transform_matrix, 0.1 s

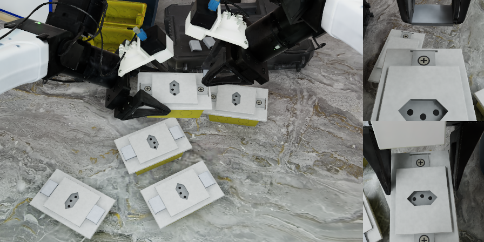R 327 -49 203, -2 71 -70, 100 -3 -6, 26. L 330 30 153, 2 -84 -55, -100 -2 0, 77. Camera -110 3 746, 54 -1 -84, -1 -100 1
right matrix: 0.065 0.998 -0.017 0.327 0.700 -0.033 0.713 -0.049 0.711 -0.058 -0.701 0.203; gripper: 0.026
left matrix: 0.013 -1.000 0.018 0.330 -0.547 -0.023 -0.837 0.030 0.837 0.001 -0.547 0.153; gripper: 0.077

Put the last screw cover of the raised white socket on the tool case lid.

right matrix: 0.048 0.999 -0.010 0.328 0.686 -0.026 0.727 -0.046 0.726 -0.042 -0.686 0.210; gripper: 0.000
left matrix: -0.008 -1.000 -0.007 0.328 -0.506 0.010 -0.862 0.024 0.862 -0.003 -0.506 0.160; gripper: 0.036
